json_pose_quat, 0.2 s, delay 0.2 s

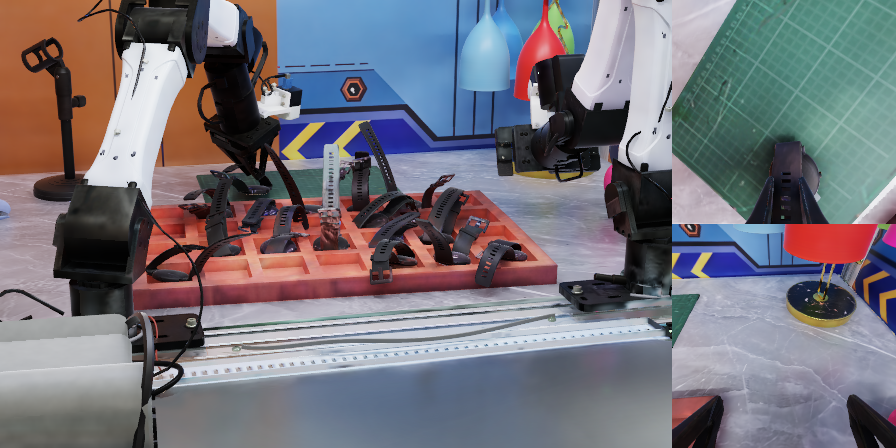R 374 -317 82, 91 -15 -40, -14 -99 4, 96. L 525 72 47, 35 -25 -90, -80 -57 -16, 19. Camera -1071 299 471, 93 -21 -30, -22 -98 0
{"right": {"position": [0.374, -0.317, 0.082], "rotation": [0.056, 0.835, -0.050, 0.545], "gripper": 0.096}, "left": {"position": [0.525, 0.072, 0.047], "rotation": [0.026, 0.859, -0.462, 0.220], "gripper": 0.019}}

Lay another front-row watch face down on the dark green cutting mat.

{"right": {"position": [0.374, -0.318, 0.082]}, "left": {"position": [0.529, 0.065, 0.048], "rotation": [0.041, 0.854, -0.463, 0.235], "gripper": 0.014}}
